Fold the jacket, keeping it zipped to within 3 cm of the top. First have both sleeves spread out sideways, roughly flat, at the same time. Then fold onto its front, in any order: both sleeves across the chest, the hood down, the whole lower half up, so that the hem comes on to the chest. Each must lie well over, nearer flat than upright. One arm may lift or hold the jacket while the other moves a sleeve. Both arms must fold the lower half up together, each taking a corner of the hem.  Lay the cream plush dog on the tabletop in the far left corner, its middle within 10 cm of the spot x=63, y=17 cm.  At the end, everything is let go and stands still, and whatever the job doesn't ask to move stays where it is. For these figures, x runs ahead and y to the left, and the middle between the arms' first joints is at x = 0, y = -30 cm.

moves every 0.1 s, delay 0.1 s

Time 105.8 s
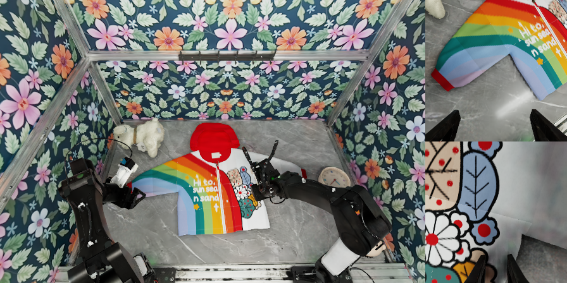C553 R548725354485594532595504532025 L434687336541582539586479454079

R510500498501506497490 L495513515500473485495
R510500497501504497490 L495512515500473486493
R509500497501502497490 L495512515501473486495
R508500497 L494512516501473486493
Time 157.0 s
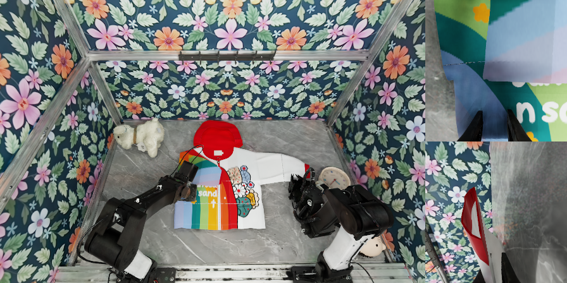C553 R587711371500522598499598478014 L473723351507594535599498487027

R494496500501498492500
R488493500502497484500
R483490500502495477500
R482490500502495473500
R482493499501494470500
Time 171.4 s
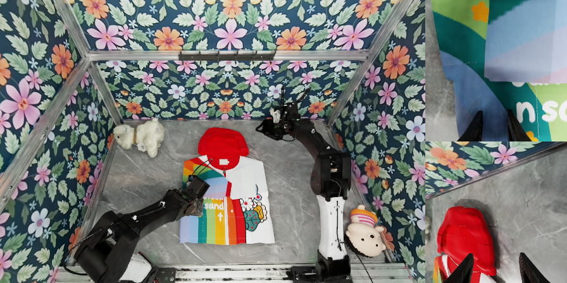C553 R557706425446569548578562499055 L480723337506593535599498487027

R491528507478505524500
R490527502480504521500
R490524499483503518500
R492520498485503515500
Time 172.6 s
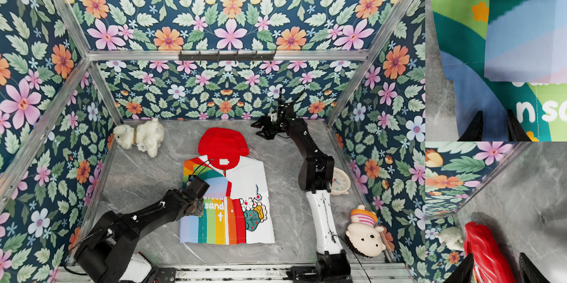C553 R551715435430558541552581475055 L480723337507593535599498487027

R500515493493499504500
R500515493494499504500
R500515493494498504500
R500515493494498503500
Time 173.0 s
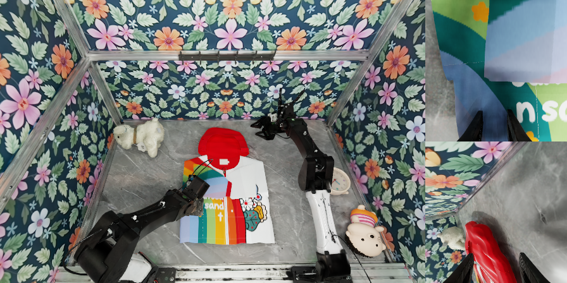C553 R551715434429558540551582473055 L480723338507593535599498487027

R500509496496499502500
R502504498
R502499500
R502497501
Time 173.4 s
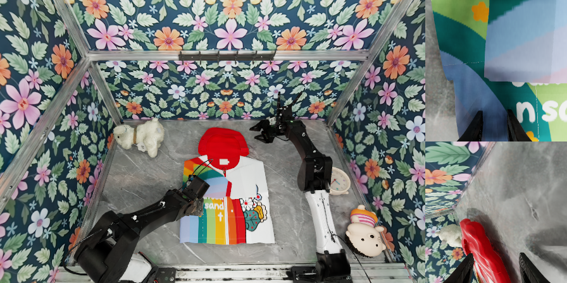C553 R550719432427558536549581469055 L480723338507593535599498487027

R502498502
R501499501
hold
hold
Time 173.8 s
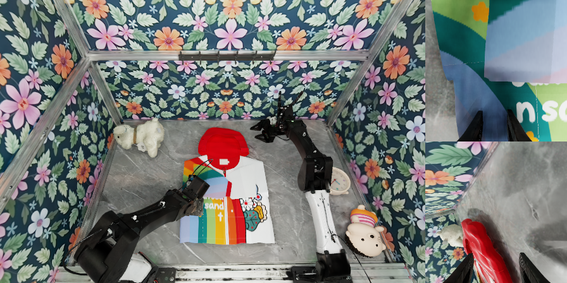C553 R551718432427558536549582470055 L480723338507593535599498487027

hold
R494508500
R487515500
R481519500
R477516502
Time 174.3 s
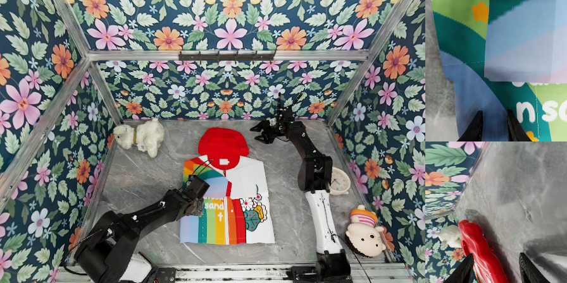C553 R551720432427558536549581468055 L480723338507593535599498487027

R471512501
R467512498
R466512497
R469512498
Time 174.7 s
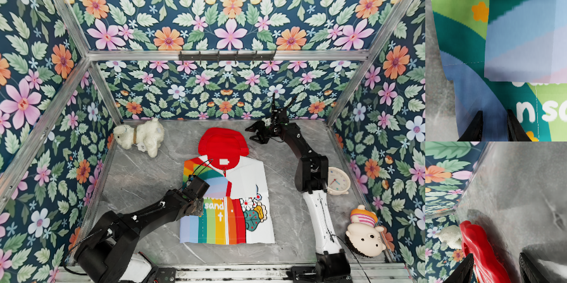C553 R543721433426556537548583471054 L480723338507593535599498487027

R474508500
R479506501
R483505500
R487500495504499500500
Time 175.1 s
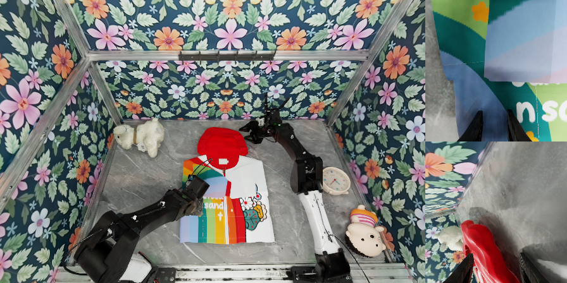C553 R537721433426556537548583471055 L480723338506593535599498488027

R488494491510495503500 L502500499
R490491488516493505500 L502500499
R490488488520491507500 L502500499
R491489492516492505500
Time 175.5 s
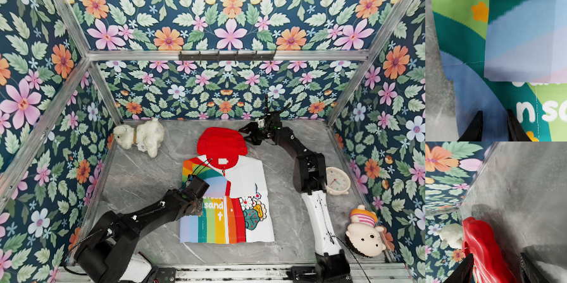C553 R536721432424551541546586479055 L480723338506593535599498488027

R491489494511494504500
R491490495506495502500
R491491496505496501500
R491491495503497500500
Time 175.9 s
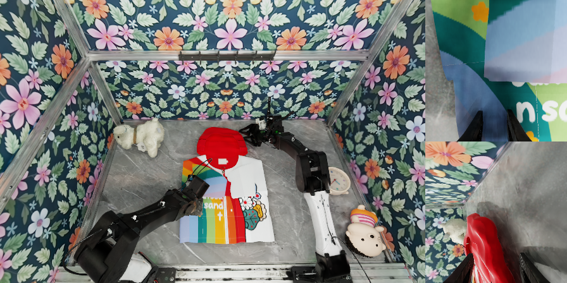C553 R536721431421544542543589488055 L480723338506593535599498488027

R491491495503497500500
R492492495503497500500
R492492496502497500500
R493492496
